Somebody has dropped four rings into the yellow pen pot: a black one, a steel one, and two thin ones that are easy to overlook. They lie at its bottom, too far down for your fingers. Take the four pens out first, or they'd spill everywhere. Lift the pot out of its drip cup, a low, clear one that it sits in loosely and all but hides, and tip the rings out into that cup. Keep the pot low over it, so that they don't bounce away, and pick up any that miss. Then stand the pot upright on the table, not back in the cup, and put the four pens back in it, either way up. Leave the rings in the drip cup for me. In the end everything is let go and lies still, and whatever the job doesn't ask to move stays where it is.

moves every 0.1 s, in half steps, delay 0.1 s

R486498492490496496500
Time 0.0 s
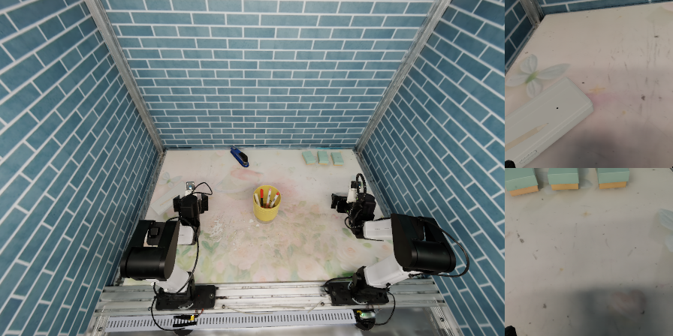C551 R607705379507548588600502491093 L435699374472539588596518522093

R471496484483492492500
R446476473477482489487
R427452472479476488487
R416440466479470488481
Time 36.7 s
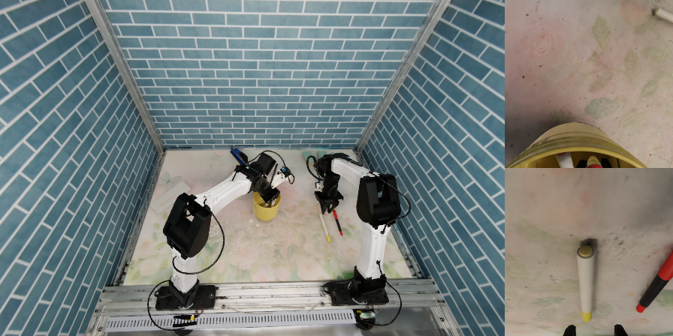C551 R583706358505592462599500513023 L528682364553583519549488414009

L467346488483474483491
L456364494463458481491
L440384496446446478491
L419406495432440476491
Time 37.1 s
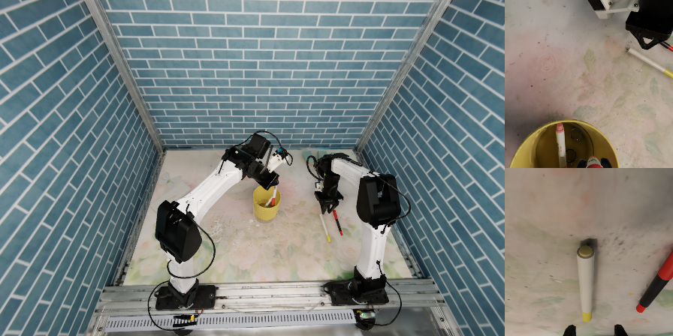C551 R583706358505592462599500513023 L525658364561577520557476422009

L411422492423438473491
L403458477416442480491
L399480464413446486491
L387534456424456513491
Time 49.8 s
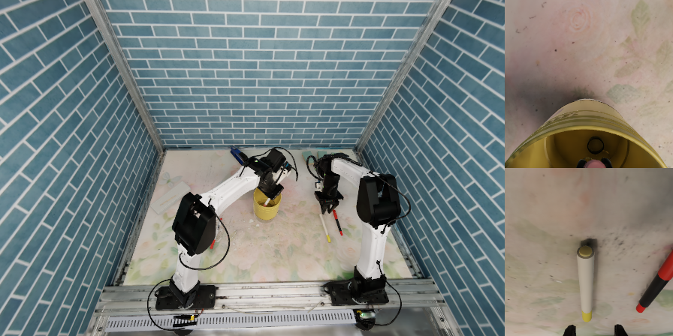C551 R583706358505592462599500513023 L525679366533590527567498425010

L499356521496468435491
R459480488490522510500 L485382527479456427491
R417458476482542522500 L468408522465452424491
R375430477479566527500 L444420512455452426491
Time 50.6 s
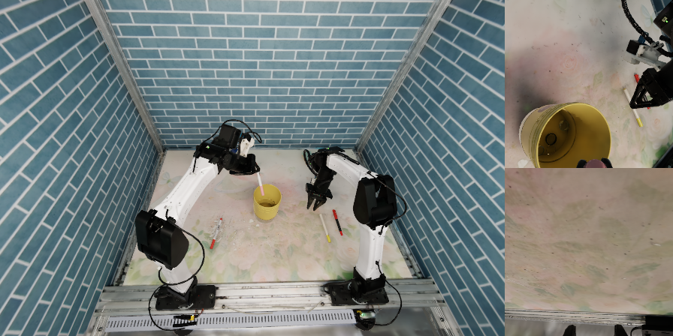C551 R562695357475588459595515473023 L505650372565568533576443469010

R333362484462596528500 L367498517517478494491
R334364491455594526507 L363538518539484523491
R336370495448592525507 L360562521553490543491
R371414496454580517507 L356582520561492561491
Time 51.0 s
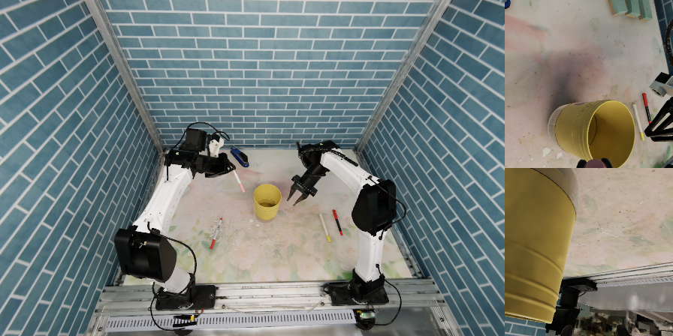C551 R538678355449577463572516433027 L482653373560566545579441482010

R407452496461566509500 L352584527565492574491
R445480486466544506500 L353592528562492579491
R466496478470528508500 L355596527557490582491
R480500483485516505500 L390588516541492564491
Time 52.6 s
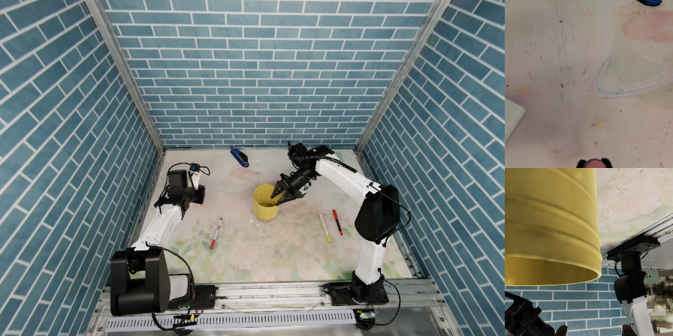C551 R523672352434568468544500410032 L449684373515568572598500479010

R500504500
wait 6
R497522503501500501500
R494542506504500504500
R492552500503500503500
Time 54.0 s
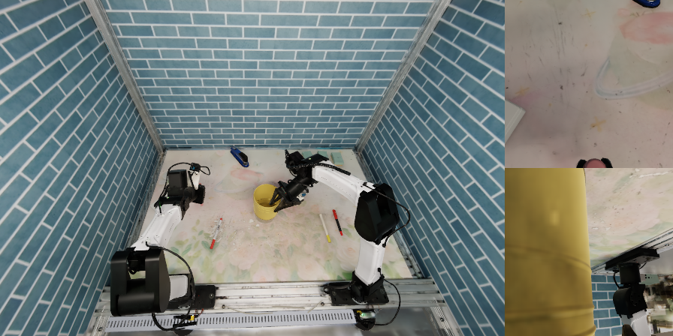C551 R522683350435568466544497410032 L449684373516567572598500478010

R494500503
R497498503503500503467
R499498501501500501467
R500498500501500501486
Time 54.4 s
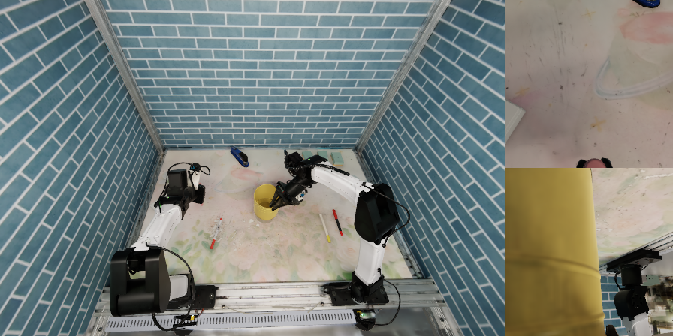C551 R521683350435568467544499410010 L449684373516567572598500478010

R500498497499500501494
R500498497499500501494
R500498497499500501494
hold
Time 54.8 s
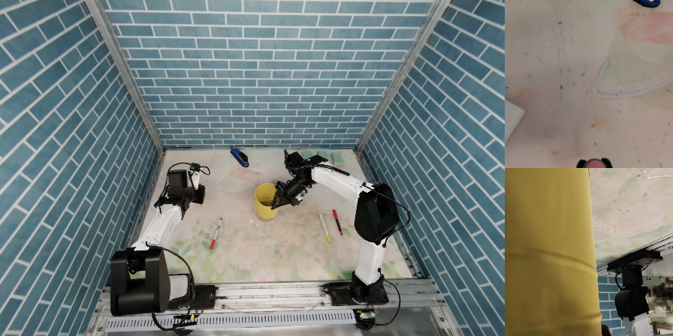C551 R521683351435568468544499410006 L449684373516568572598500478010

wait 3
R503462491497500500494
R505424483494500500494
R505396483493500499494
R501378490496498502494
R499392518534492502494
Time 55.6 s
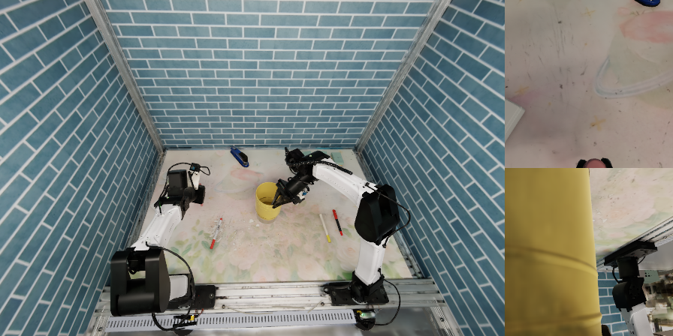C551 R522675349436568466543496410006 L449684373516568572598500478010

R499420541568486499494
R523466542589466480494
R545488543600450465494
R555512567601436450494
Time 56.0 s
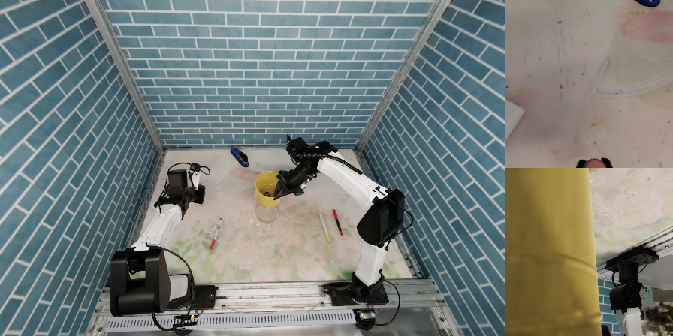C551 R523666352441577477552514416006 L449684373516568572598500478010

R561532586598430436494
R550532615602432426494
R540538635603438419494
R535546622597448413494
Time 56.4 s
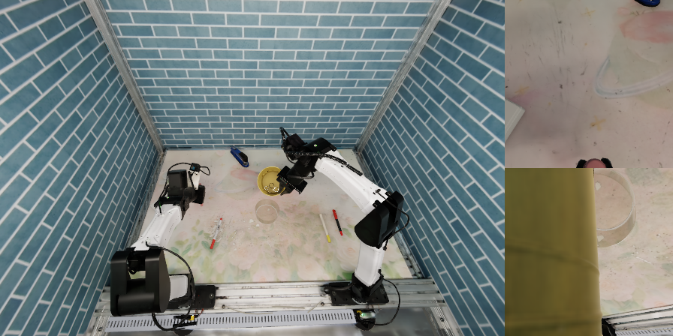C551 R530670359469595500580526446006 L449684373516568572598500478010

R536546610594456410494
R532538588593474415494
R523524575596486423494
R511504558598498441494
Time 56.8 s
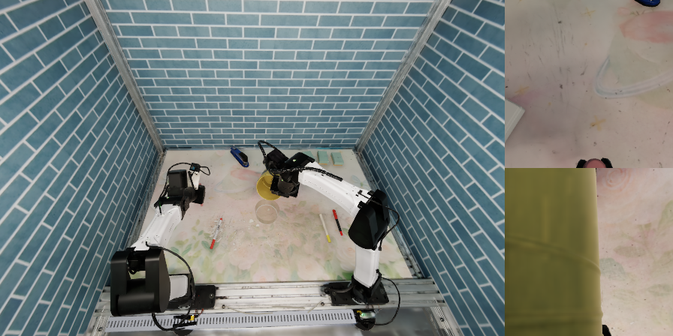C551 R534685366507595529597500476006 L449684373516568572598500478010

R502488547600506457494
R497468538594510474494
R494454533592512485494
R492442531586512494494
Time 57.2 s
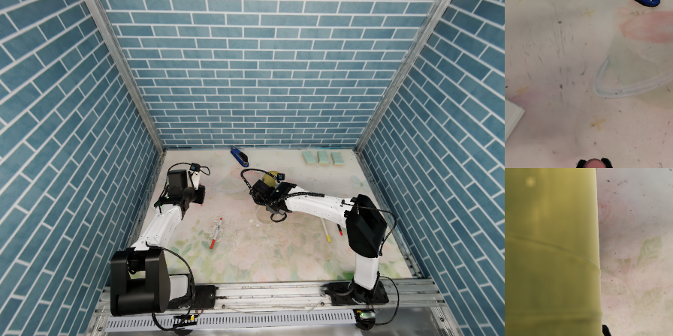C551 R535695364527577558596480481006 L449684373516568572598500478010

R493440524582512498494
R492448523578512497494
R493460519576512496494
R493458516575512497494
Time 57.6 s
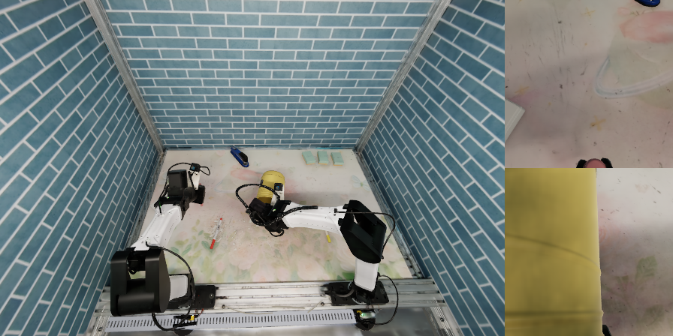C551 R534697362531558576595479477006 L449684373516568572598500478010

R492462511573510496494
R493468507561508495494
R496474502549506495494
R497470506540506496494
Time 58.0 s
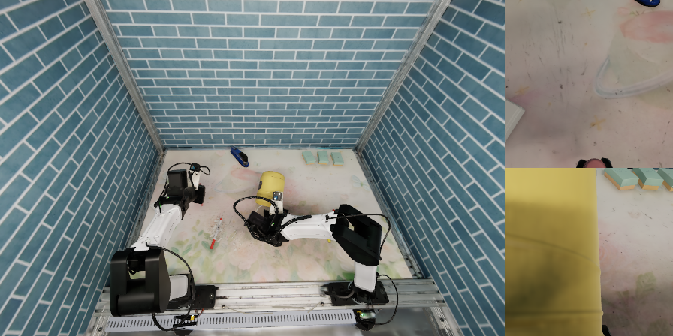C551 R534698361532539586595481474006 L449684373516568572598500478010

R499468510532508498494
R497466514527508498494
R499470513524508498494
R499472513521508498494
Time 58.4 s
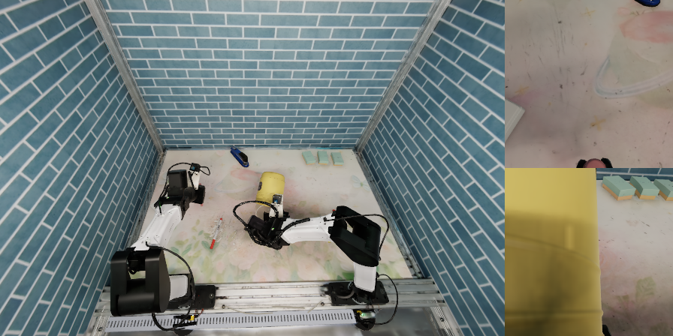C551 R534697360532534589595482473006 L449684373516568572598500478010

R499472513521506498494
R497474511518506498494
R497474509517506500494
R499478507513504498494
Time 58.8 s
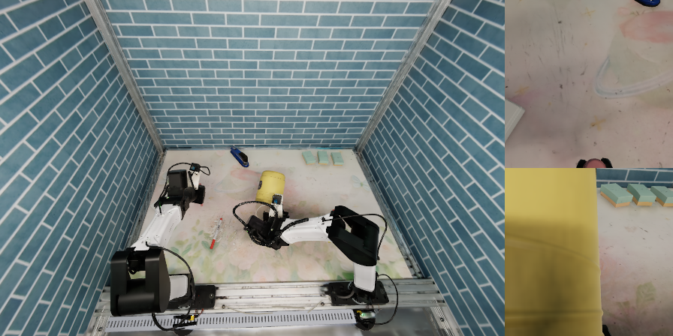C551 R533696361533529590594483471006 L449684373516568572598500478010

R502484504508502500494
R501492501
hold
hold
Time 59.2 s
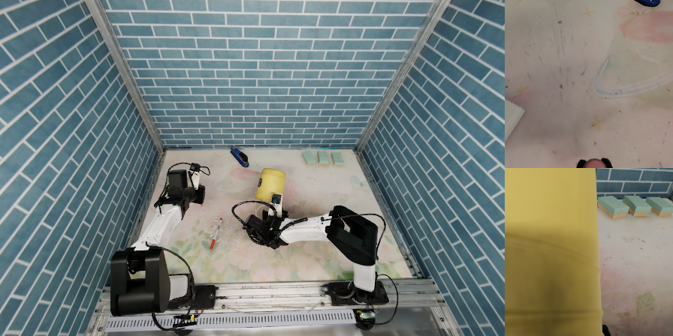C551 R533694362534524591594485468006 L449684373516568572598500478010

hold
hold
hold
hold
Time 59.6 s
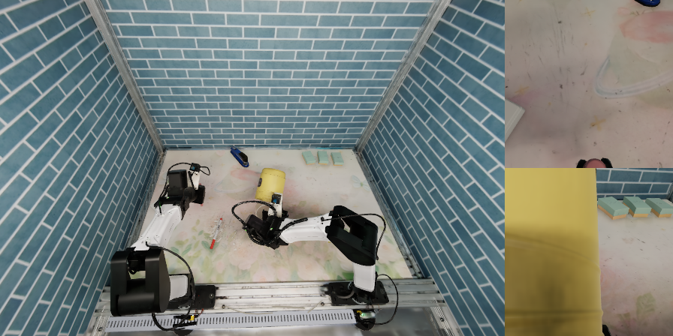C551 R533694362534524591594485468006 L449684373516568572598500478010

hold
hold
hold
hold
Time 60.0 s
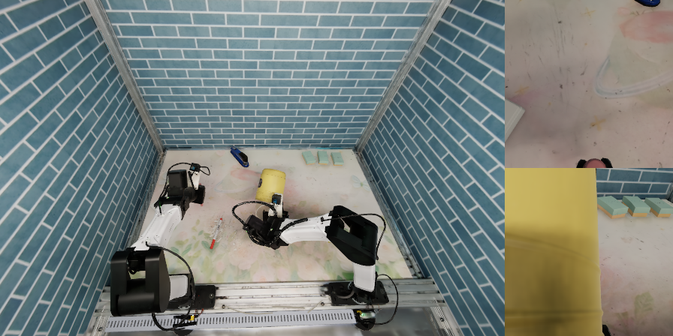C551 R533694362535524591594484469006 L449684373516568572598500478010

R500480494483492486494
R498464490468484470494
R497448480451470444494
R492442473441458429494
R492444462433444416494
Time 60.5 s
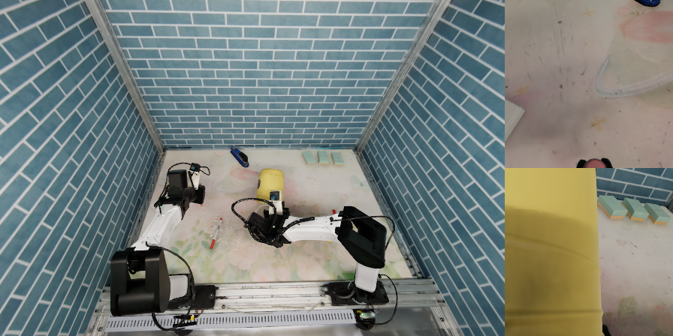C551 R534688360532531590592466479006 L449684373516568572598500478010

R495452453429434410494
R496456446427426408494
R497456445427420411494
R500456445430416414494
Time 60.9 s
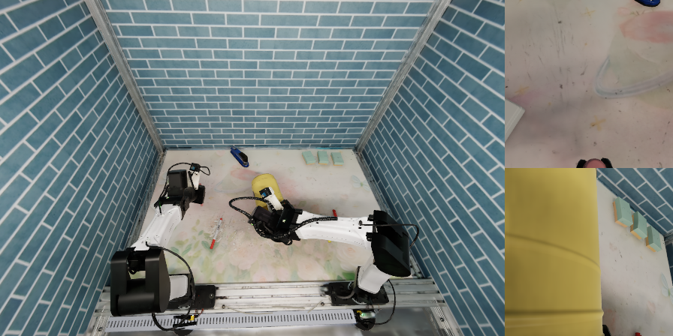C551 R534678355522547585571432519006 L449684373516568572598500478010

R504458443432412418494
R509462447433410419494
R513466452438408421494
R509486459442408416494
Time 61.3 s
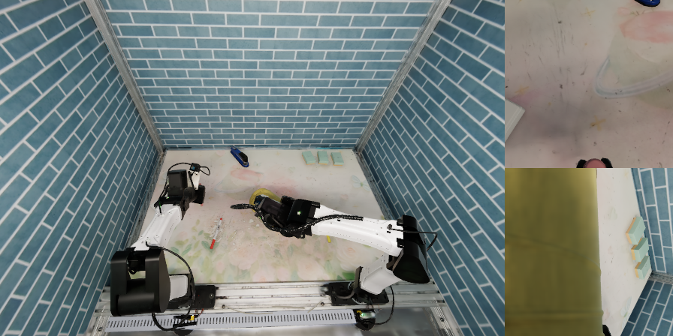C551 R535669348512565575525425561006 L449684373516568572598500478010

R509504464444410411494
R508516477454412403494
R507526487461414399494
R503544494468416395494
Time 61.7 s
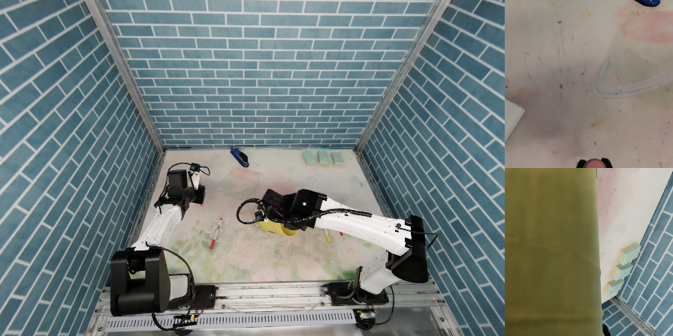C551 R536666345512574566468440573006 L449684373516568572598500478010

R496550499472416393494
R493568507478422396494
R492584511484426398494
R494586506487446421494
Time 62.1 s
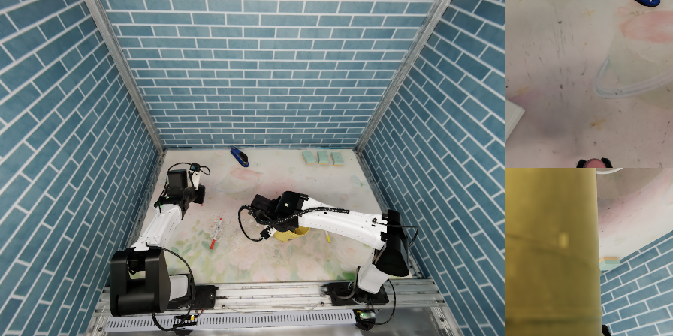C551 R535674346524573565422475557006 L449684373516568572598500478010

R499584501489464442494
R501566499491480466494
R506554497491488478494
R500532500495494487494
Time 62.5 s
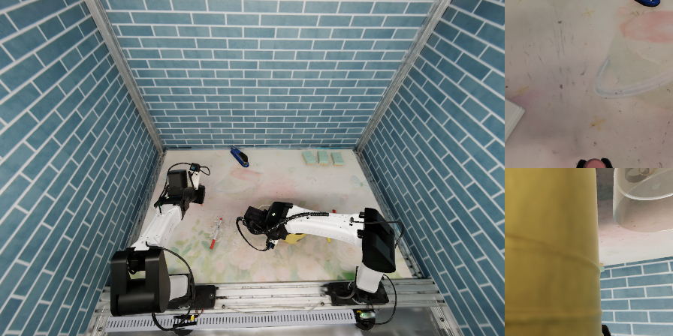C551 R534684347530568567410498543006 L449684373516568572598500478010

R492514503498496493494
R492510503500498494529
R494512500498498493529
R497514497496498493521
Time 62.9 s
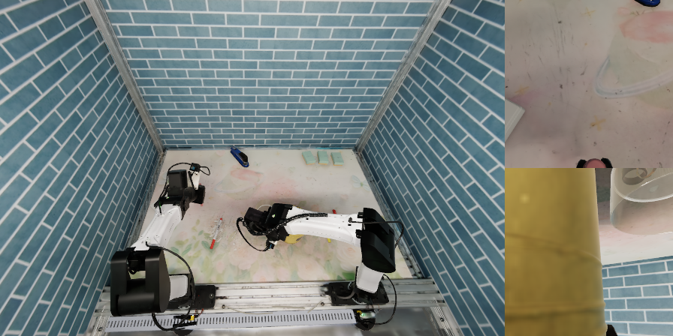C551 R534685348529567569409497541022 L449684373516568572598500478010

R498516496493498490500
R498518493491498492500
R500518492491498492500
R495496476486500497500
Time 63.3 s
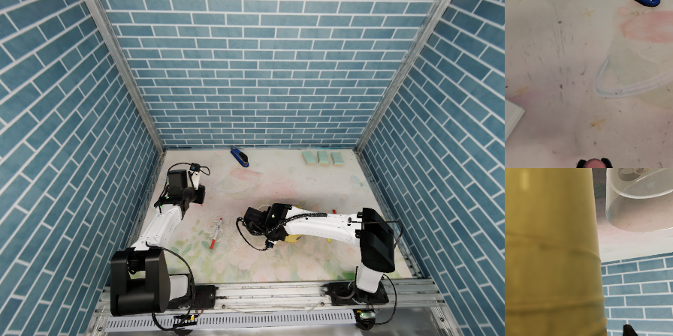C551 R533685348529566569409496541033 L449684373516568572598500478010

R491472461482504505500
R499448460470522537500
R518438467460540564500
R540434469449554582500
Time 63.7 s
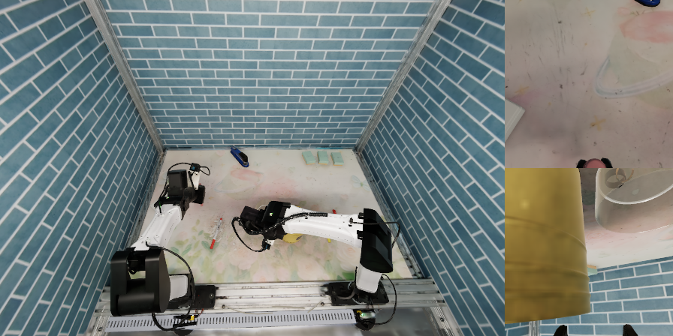C551 R530681345525573564410492544033 L449684373516568572598500478010

R552426472444564590500
R549428466438566590500
R542438460434564589500
R536446457425562586500
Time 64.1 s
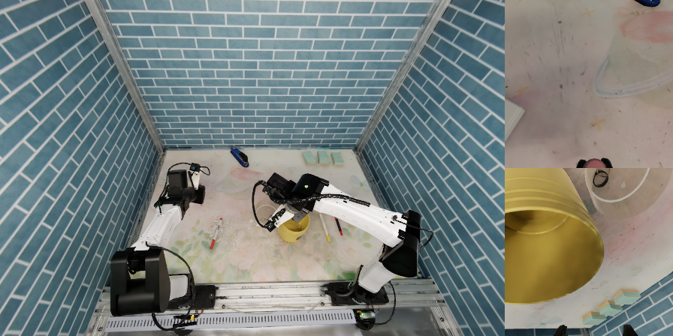C551 R539669346506591540437472573033 L449684373516568572598500478010

R532446456423562586500
R528442463425558584500
R526440467431556581500
R518450473446542565500
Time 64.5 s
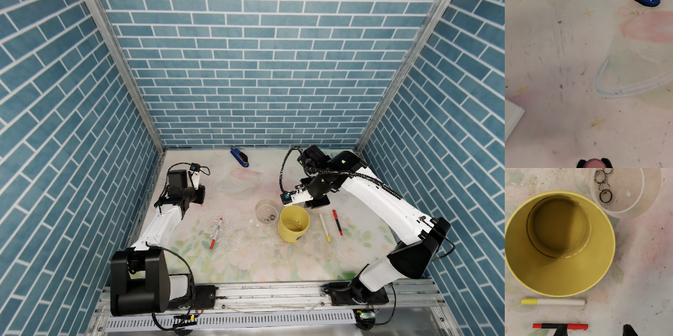C551 R550662346480597513477483596033 L449684373516568572598500478010

R511460477461530549500
R492468476478514534500
R484472476488506524500
R483476481493504519500
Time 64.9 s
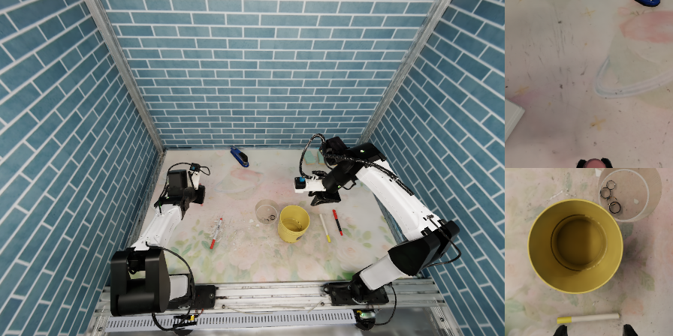C551 R555659345464593501495497600033 L449684373516568572598500478010

R487478485496504516500
R487478488496504516500
R488478489497504514500
R490480490497502511500
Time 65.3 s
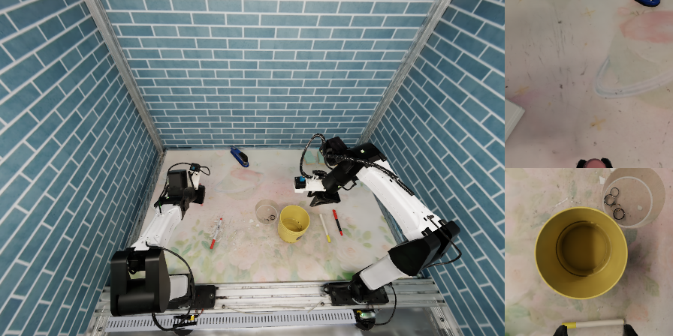C551 R553659344461592499496499600033 L449684373516568572598500478010

R494486494499502507500
R497492497
hold
hold
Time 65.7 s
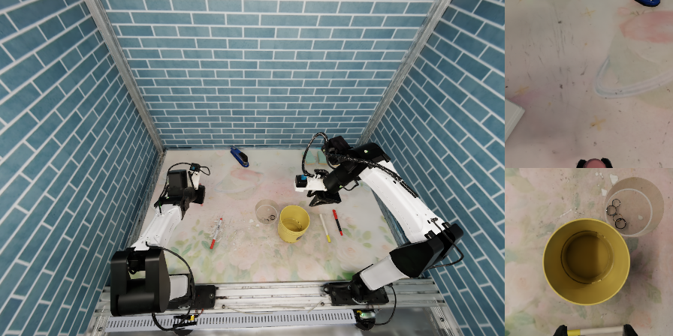C551 R552656343457590499497499600033 L449684373516568572598500478010

hold
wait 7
R526528516487518485500 L529490487487496488491
R549556530474538469500 L559482473474492475491
R577582549460564458500 L601470464458490463491
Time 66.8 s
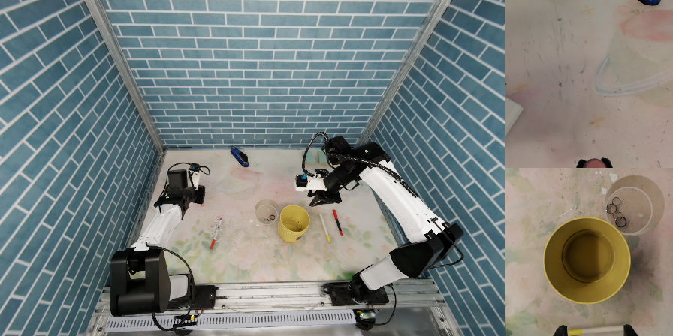C551 R554657344459591499501501600033 L450684372517569570598497479010

R592602560451584450500 L633466456448490456491
R606608563451596447500 L652460449441490452491
R612608560452602446500 L659464439437488450491
R620610557455604443500 L657460435434484453491
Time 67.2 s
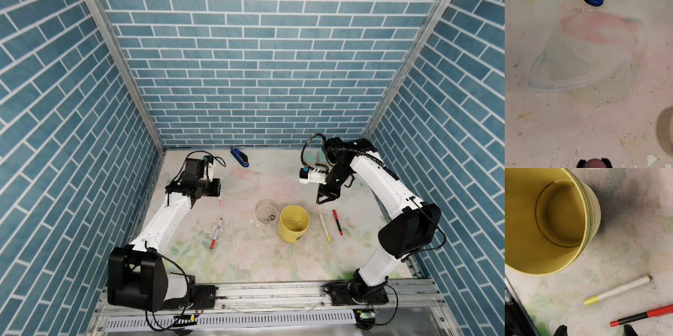C551 R567671353477597489542520588033 L472673369532575558595474482010

R624612555456604441500 L654454435435480457491
R626618554459602439500 L650456439437476465491
R627620553463600437500 L647458439437474470491
R606628560473592447500 L635470446446472484491
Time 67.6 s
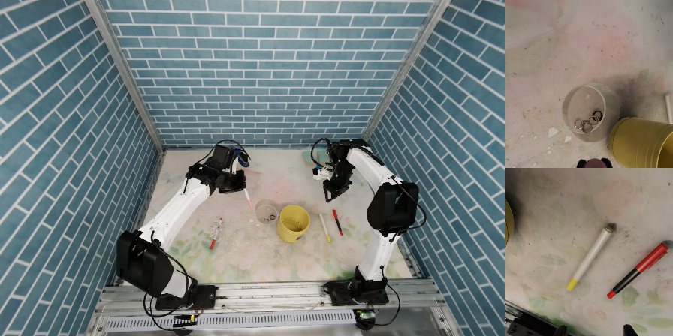C551 R586689363494597475585518549033 L498663363547579540587451495010

R586636572484586456500 L622478456457472495491
R553604526487558468500 L611502462476480516491
R528570477484532479500 L603520468494486533491
R509530459487514488500 L596548467515502556491
